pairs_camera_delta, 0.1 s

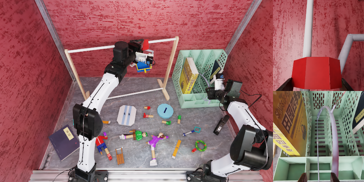R 454 -8 890, -7 -29 96, 100 -4 6, 29. L 27 -245 783, 56 -64 52, -3 62 78, 63. Camera 890, 2 -63 -77

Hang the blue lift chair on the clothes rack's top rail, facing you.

R: position x=+0 y=+0 z=+0 rotation rx=+0.0 ry=+0.0 rz=-0.1 grip=+1 | L: grip=+23
